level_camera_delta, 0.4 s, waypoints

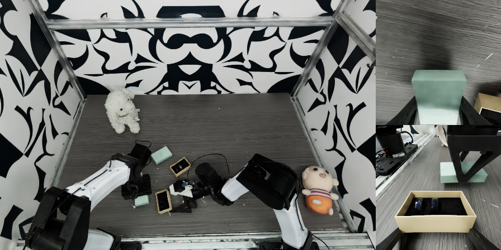R -55 862 284, -91 36 -22, -23 2 97, 75. L -172 843 304, 3 100 -1, 98 -3 22, 50. Camera 876, 1 80 60, 100 -1 0

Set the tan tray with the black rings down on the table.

R500500500500500500498 L493515496500500504498
